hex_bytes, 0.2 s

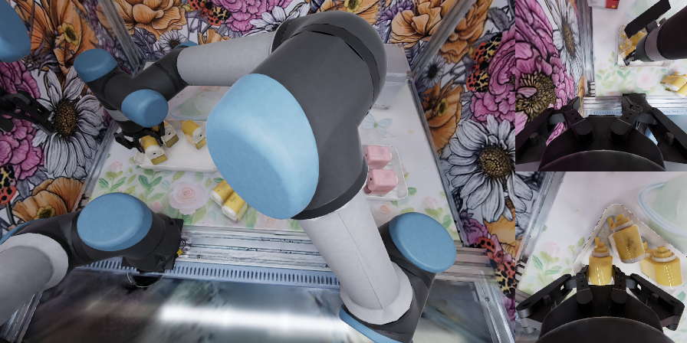R -328 613 418, 0 100 0, 87 0 49, 44. L -474 399 312, 0 100 0, 100 0 -7, 85. Camera 689, 0 88 47, 100 0 0

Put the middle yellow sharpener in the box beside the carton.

7FE802806800800800F35800800800800800800000
